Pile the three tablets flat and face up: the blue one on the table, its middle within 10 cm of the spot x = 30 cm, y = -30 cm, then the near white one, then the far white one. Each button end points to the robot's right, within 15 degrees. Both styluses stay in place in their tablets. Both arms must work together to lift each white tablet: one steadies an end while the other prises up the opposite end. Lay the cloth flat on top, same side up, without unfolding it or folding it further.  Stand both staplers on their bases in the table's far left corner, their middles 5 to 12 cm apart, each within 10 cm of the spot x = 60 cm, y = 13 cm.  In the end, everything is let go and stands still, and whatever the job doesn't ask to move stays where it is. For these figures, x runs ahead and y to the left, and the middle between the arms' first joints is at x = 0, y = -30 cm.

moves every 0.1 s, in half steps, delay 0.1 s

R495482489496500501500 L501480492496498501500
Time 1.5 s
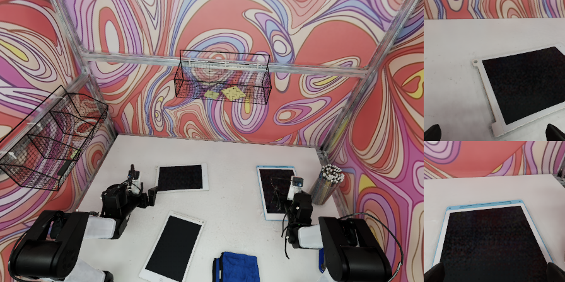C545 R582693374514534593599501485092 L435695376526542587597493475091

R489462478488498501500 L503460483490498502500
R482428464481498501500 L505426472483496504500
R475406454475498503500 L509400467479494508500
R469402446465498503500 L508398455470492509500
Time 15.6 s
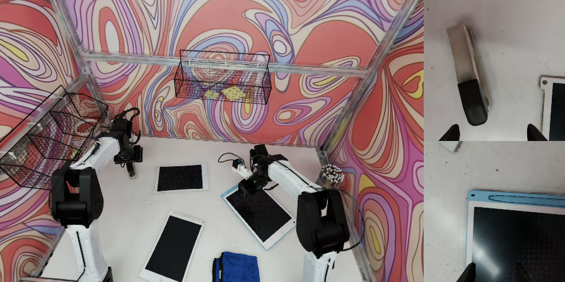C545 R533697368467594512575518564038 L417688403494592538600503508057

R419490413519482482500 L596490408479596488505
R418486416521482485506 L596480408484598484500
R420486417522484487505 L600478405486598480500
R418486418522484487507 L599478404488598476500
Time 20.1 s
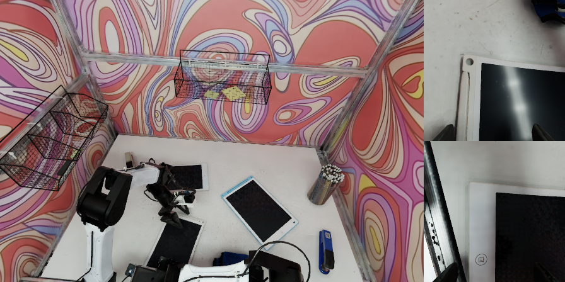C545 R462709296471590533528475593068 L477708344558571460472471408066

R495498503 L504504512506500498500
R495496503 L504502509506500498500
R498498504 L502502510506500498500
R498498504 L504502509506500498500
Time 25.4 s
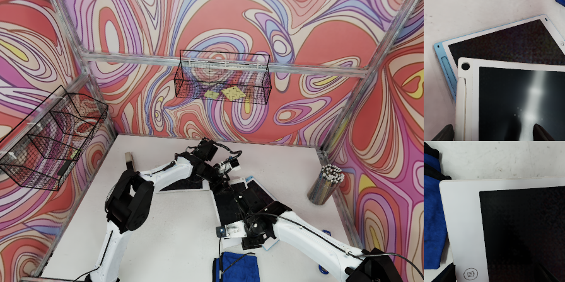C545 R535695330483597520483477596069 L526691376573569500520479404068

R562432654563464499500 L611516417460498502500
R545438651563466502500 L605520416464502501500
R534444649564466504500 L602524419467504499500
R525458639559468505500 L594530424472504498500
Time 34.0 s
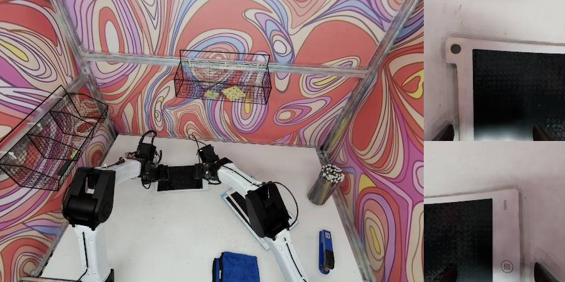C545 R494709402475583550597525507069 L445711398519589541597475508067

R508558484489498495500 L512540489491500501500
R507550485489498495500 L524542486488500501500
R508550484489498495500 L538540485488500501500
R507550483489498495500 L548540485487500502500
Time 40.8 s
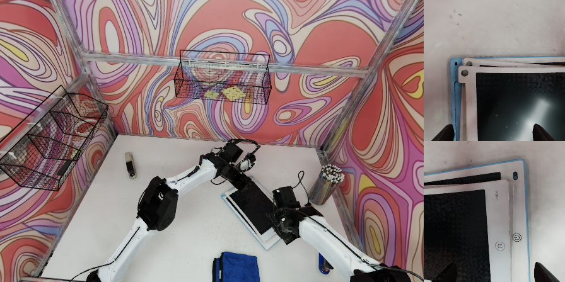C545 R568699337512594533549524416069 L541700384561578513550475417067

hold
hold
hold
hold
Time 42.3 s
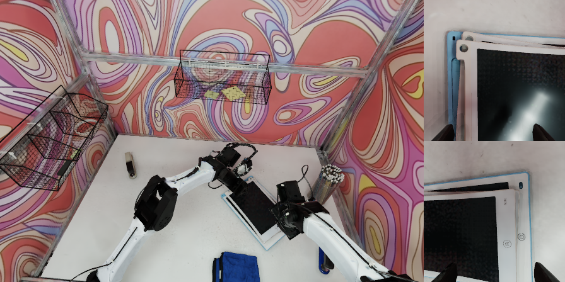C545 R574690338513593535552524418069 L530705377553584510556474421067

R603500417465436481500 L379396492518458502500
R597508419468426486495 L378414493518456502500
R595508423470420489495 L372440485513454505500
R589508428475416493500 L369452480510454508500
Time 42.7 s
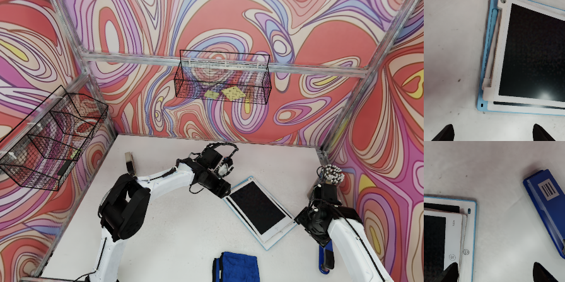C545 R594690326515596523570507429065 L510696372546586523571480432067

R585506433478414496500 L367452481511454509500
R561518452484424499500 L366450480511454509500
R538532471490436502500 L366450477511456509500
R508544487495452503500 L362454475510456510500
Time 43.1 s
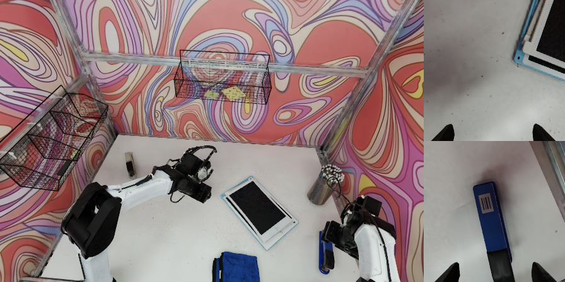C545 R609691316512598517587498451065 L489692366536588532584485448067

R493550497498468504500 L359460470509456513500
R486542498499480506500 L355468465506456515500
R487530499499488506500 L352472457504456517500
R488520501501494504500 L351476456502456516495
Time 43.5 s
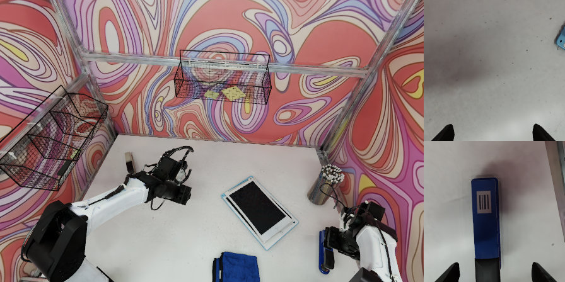C545 R610695317510598518592497462065 L468688362523588541594491466067

R486518498499496506500 L351478451502456516495
R485518493500496507500 L367482454500460517500
R485518493499498508500 L383488455499466516500
R487514495497498507500 L424508468498478511500
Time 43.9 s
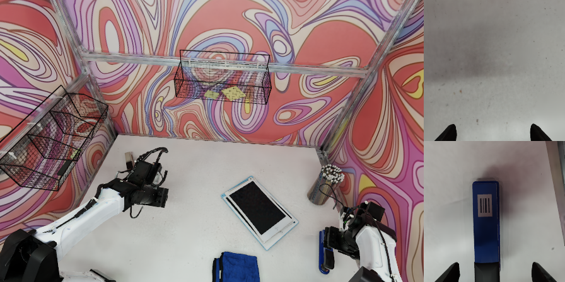C545 R609696317509598518593498463065 L448685357510589545599497485063

R493508497 L454526476499486508500
R496506498 L478522483500494507500
R496504498 L487506492503496505500
L491492501507496503500
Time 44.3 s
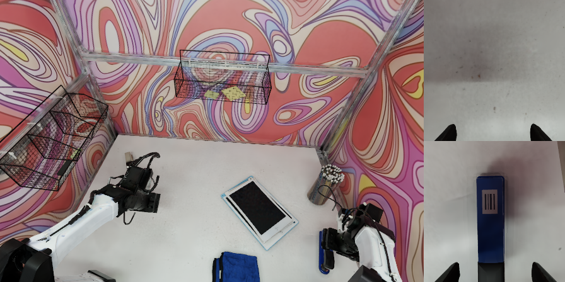C545 R609697316508598518593499464065 L443690354506590543599499489063

L491488501507496503500
L490490500505496504500
L489492498505496504500
L490492497
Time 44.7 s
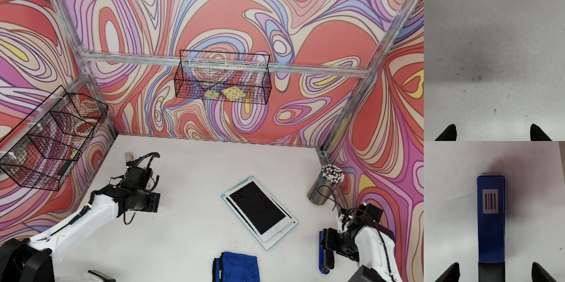C545 R609697316508598518593499464065 L443690354505590544599500489063

L493492497
L497494500
hold
hold
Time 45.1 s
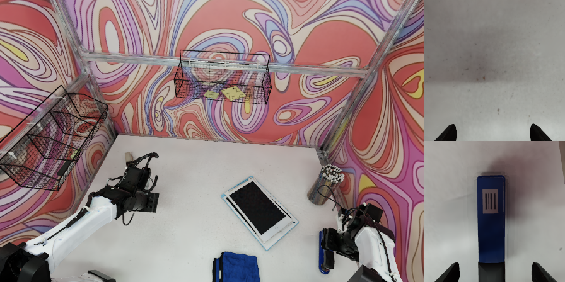C545 R609697316508598518593499464065 L442688354504589546600501490063

hold
hold
R499524506
R498548511500498500500
R499562513
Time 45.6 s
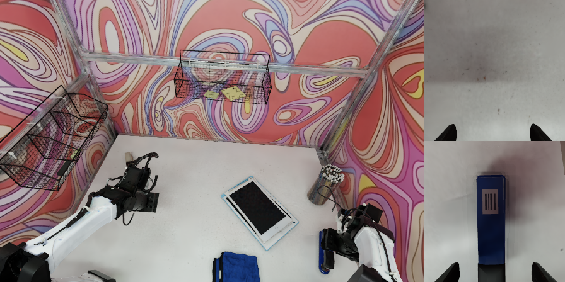C545 R608699316507598517593500464065 L442688354503589546600501491063

R504560519
R509546523508500494500
R512538524510500493500
R512520521508500494500
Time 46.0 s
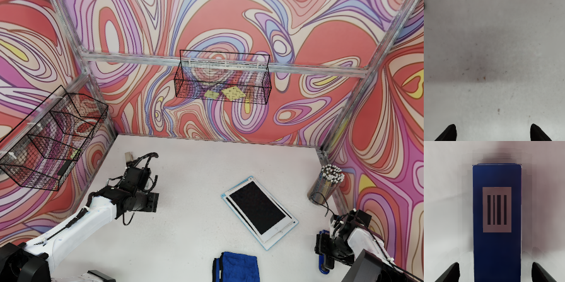C545 R607710316505599515593500464065 L442688354503589546600501491063

R511506519508500494500
R509498516507500495460
R504496512505500497460
R500496507503500498475
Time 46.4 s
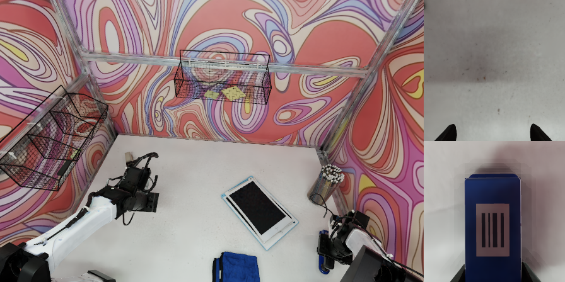C545 R608712317507598517593500464035 L442688354503589546600501491063

R502498506503500498486
R502498506503500498486
R502498506502500499486
R502498506
R502498506
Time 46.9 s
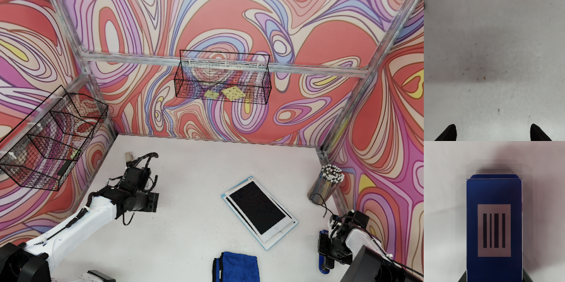C545 R608712318507598517593499464035 L442688354503589546600501491063

R502466503
R502434503
R487402509
R471378518503498498490
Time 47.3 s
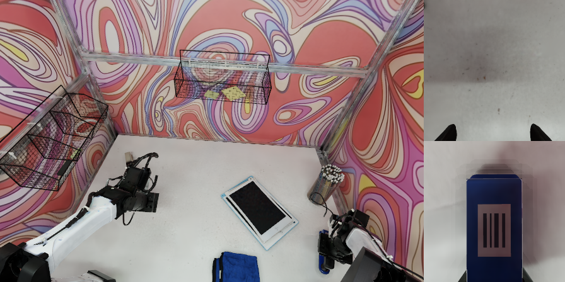C545 R607707318507598517593500464035 L442688354503589546600501491063

R427408525502494499490
R389448519497494502490
R367480516492496503490
R369490516492502503490
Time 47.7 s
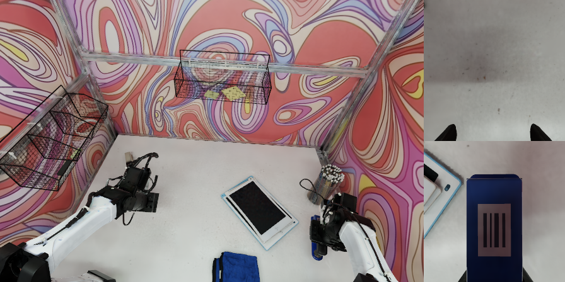C545 R590696325504598521597501476035 L442688354503589546600501491063

R378492522496508498490
R383492529498510497490
R386490536499512496490
R387484548502512496490
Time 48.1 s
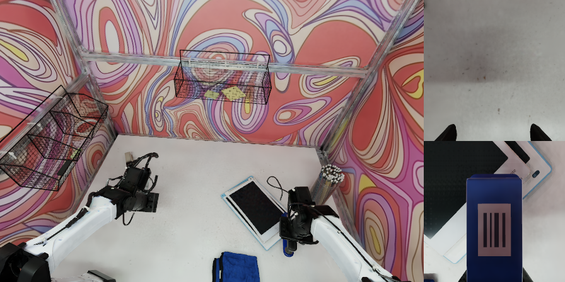C545 R569698328502598517598501482035 L442688354503589546600501491063

R385480556507512495490
R384480557508510497490
R382482558508508497490
R381484560508506497490
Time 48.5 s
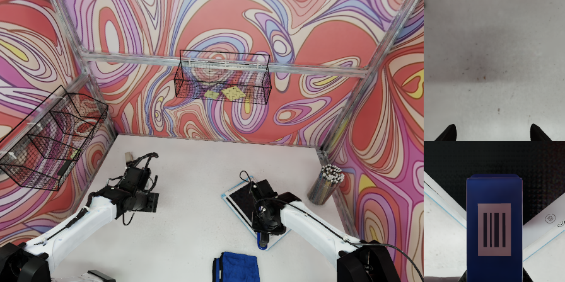C545 R547698334502599516599500484035 L442688354503589546600501491063

R378484559508504497490
R378484556507502495490
R380484552505500494490
R382484551505500494490
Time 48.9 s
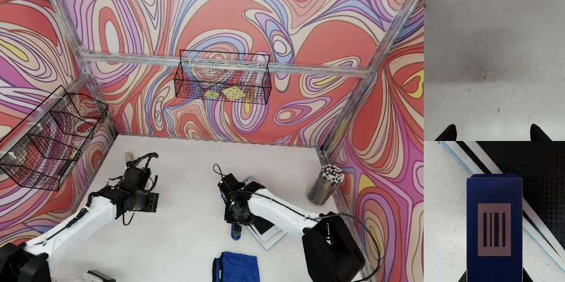C545 R524698342500598518599502488035 L442688354504589546600501491063

R384488547504500492490
R386490546503498490490
R416514537503500490490
R447536525501500492490
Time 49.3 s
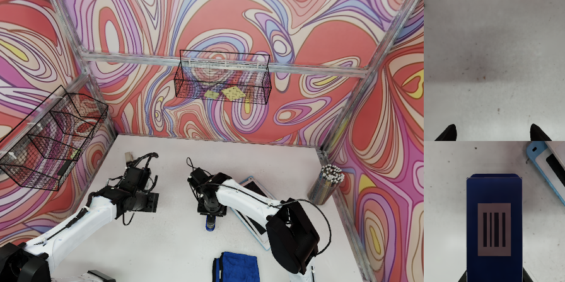C545 R497699351498598520600504492035 L442688354504589546600501491063

R491554511500502490490
R506558515503504490490
R507546517505502494490
R509538516505502494490
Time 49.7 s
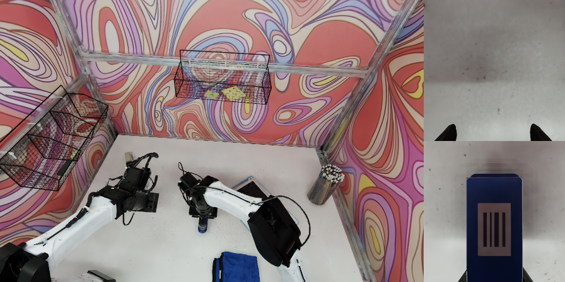C545 R496709350500599517600501492035 L442688354504589546600501491063

R510524515505502494490
R510512515505502494490
R511504512505502494524
R512502511504500492524
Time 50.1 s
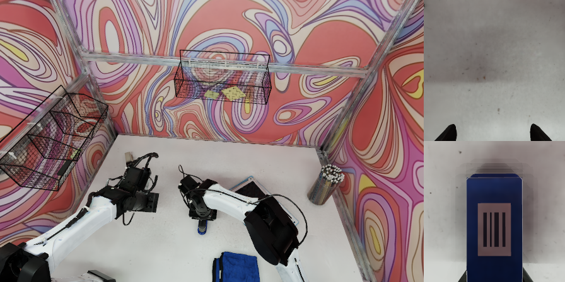C545 R495711351500598518600502491041 L442688354504589546600501491063

R514502510504500492517
R516502506501500492500
R515504504501500492500
R512504504500500493500
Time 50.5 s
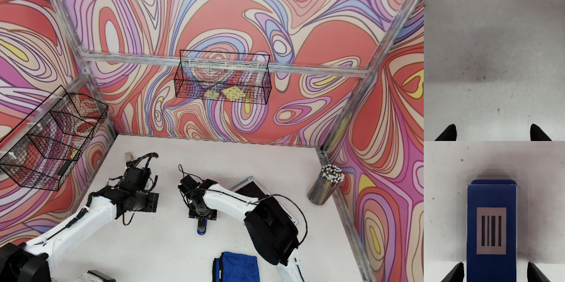C545 R495711352501598520600501491057 L442688354504589546600501491063

R510504503
R507504500
R503478500
R498450501
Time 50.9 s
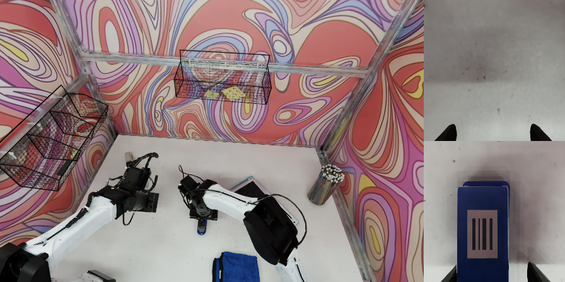C545 R497711351504598520600498491057 L442688354504589546600501491063

R497422502
R500408500
R504412495
R505418494
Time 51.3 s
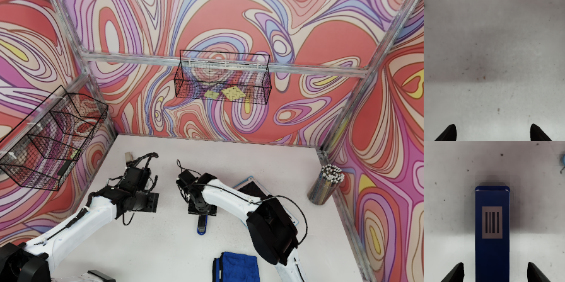C545 R495702353504598520600498491057 L442688354504589546600501491063

R507438493
R505452494
R505462494
R502464499505500507500
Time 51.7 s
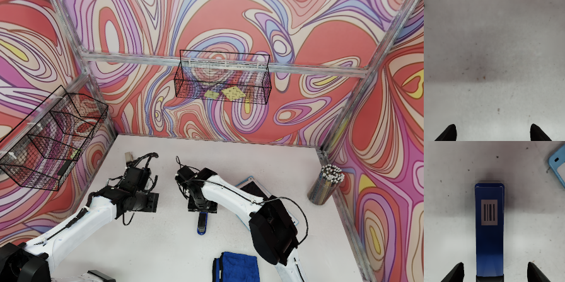C545 R496699352506598518599495491057 L442688354504589546600501491063

R498464501506500508500
R497462502506500508500
R497468500505500507500
R499482498
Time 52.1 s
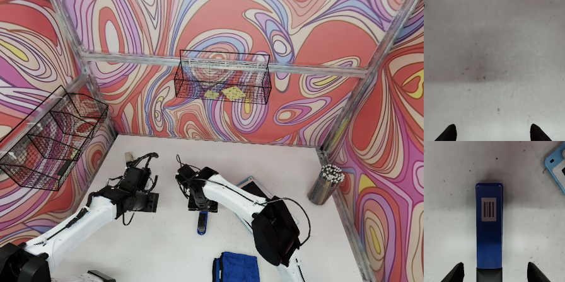C545 R496696352504598519600498491057 L442688354504589546600501491063

hold
R500506497
R500506497
R500506497
R500506497
R499506498
R499506498
R499506498
R500506500
R500506500
R500476493 L528500498
R500448486 L555502498
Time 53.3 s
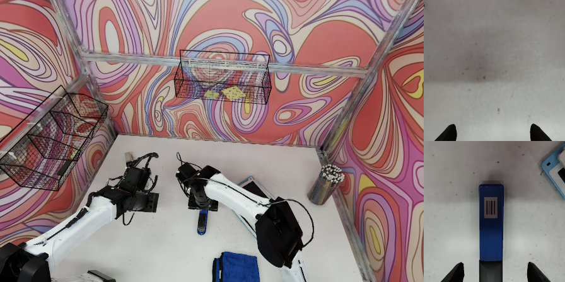C545 R496694352503598520600499491057 L442689354504589546600501491063

R520434459493498507500 L589502498
R541430437486498515500 L606496504503494500500
R569452407476496522500 L613490508508490501500
R580472398472494527500 L613490508510486500500
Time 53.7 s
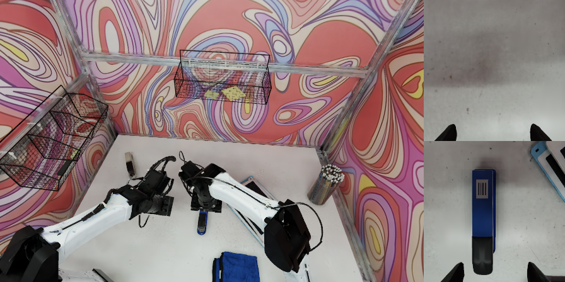C545 R502686343499599513600502492057 L461691352506590543599501484063

R582494398474494533495 L611492508510486500500
R571506403479492539495 L609494509513486501500
R562506407485490545495 L609494509514486500500
R557502411491490550500 L608494507514486500500
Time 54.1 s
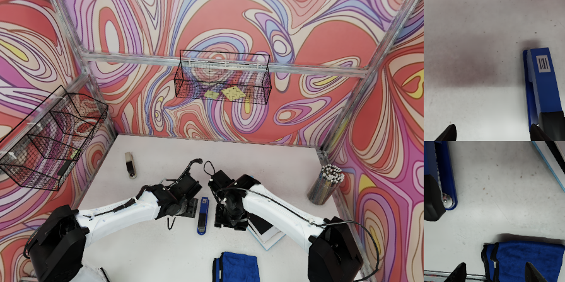C545 R520687325486599498599513490052 L482691351507589546599501484063

R555498415498492553500 L580508510513486498500
R555500412502492555500 L551524510512488499500
R555500412508492556500 L518534512510488500500
R557502411512492555500 L506536513508490501500
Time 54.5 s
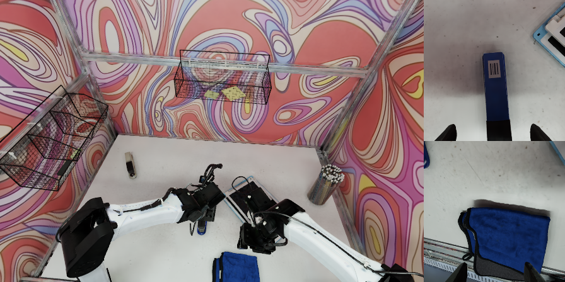C545 R535689308464593496593535488052 L494695350506587548599501485063

R555504412516492555495 L499524513508492501500
R558506408516490555495 L494516509507494503500
R534530427512484541500 L493508507507494503500
R506550447506478530500 L493506507507496503500
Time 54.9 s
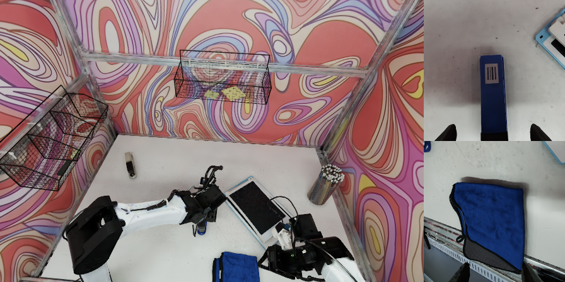C545 R547692298446584508583555486047 L495697351506587549599500487063

R483552465505474521500 L492508506505496504500
R485542489508482514500 L491508504505496504500
R487520506511490509500 L492506503502496503500
R489506512511494509500 L495504503
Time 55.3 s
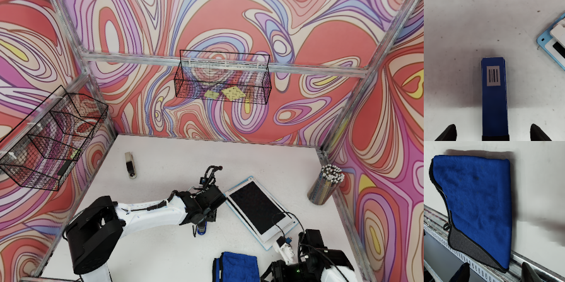C545 R547701292439579502579561492047 L494697352505586551599501489063

R491498511510496508500
R492498506506498508500
R491498501503498508500
R491498501502498506500
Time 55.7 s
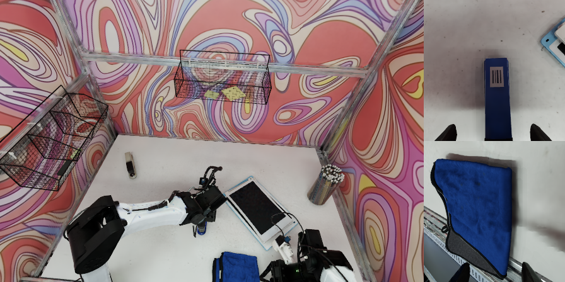C545 R547701293438579503579562495047 L494698352504586551599501489063

R494498502
R496498501
hold
hold
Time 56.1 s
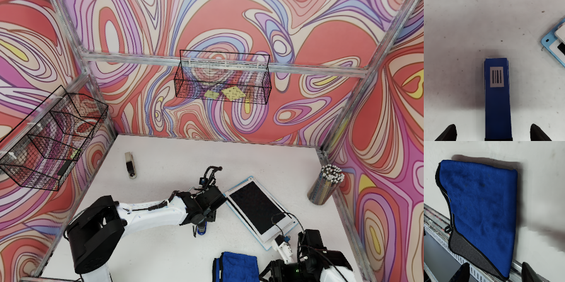C545 R546701293437577504577563496047 L494698352504586551599501489063

hold
hold
R497520500500502500500 L503524500
R493538500500504500500 L504548499
R488548501 L504564499
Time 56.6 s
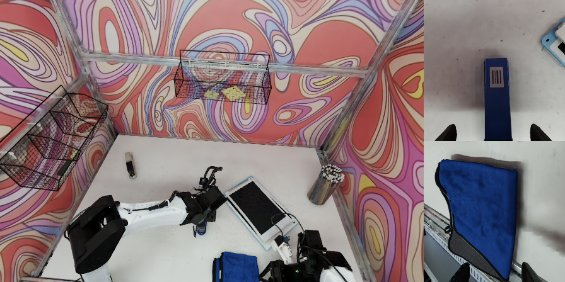C545 R545703292437577503577564496047 L494700352504586551599502489063

R489544508502506499500 L503570498500498500500
R488534518504508499500 L507558500
R489526520504508499500 L510546503504498495500
R482516520504506499500 L508526501505500494500
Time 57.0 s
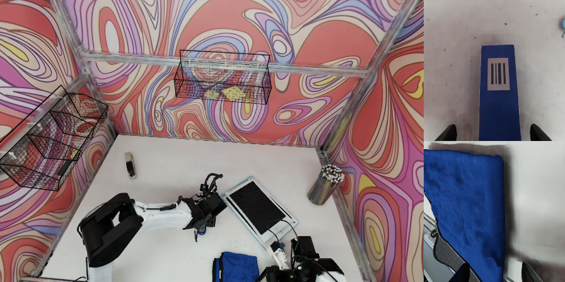C545 R543709291436576503576564495047 L494711352502587550599503490063

R479514515502506496500 L506512501504500495500
R481516511499506496494 L506502501505500497460
R485516510500510493494 L502502499503500498460
R495518511499512491484 L498502497502500499477
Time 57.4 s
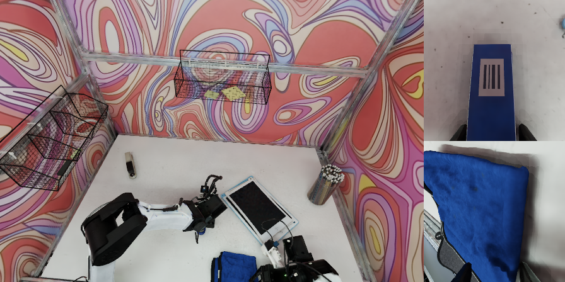C545 R538710292433575503575567497041 L495712353504586552600501491035

R504522509499510491487 L498504497500500500486
R515522511499510491479 L498474497500500500486
R520522511501508492486 L498442497500500500486
R523522508503506493485 L475422517500496500490
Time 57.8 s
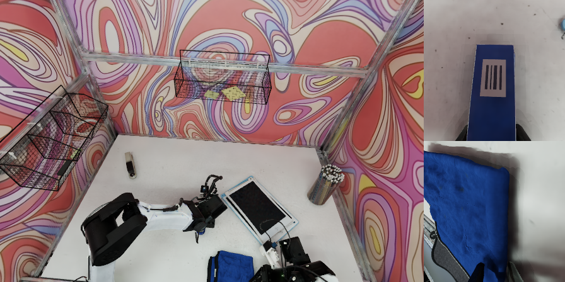C545 R538712292434575503575566493016 L494711352502586550600503491035

R522520507504502492491 L459402543502492496490
R521520505504500492488 L439408577506486491490
R520518503505500489490 L420426602509482491490
R521490505506500491490 L410452608507482493490
